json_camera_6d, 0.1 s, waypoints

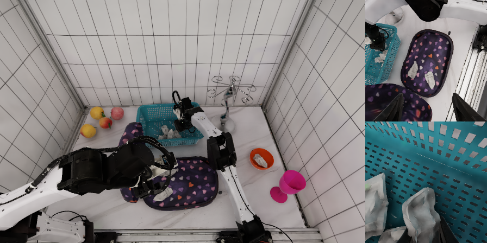R -19 36 1104, -34 31 89, 86 -29 43, 26. L -76 167 601, 48 21 85, 37 83 -42, 63. Camera 887, 0 -64 -76
{"right": {"position": [-0.019, 0.036, 1.104], "rotation": [-0.388, -0.907, 0.166, 0.856, -0.288, 0.429], "gripper": 0.026}, "left": {"position": [-0.076, 0.167, 0.601], "rotation": [0.795, -0.515, -0.319, 0.370, 0.830, -0.418], "gripper": 0.063}}

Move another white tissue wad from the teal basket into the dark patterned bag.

{"right": {"position": [-0.026, 0.011, 1.056], "rotation": [-0.397, -0.904, 0.160, 0.854, -0.299, 0.426], "gripper": 0.000}, "left": {"position": [-0.087, 0.122, 0.544], "rotation": [0.659, -0.545, -0.518, 0.304, 0.823, -0.479], "gripper": 0.064}}
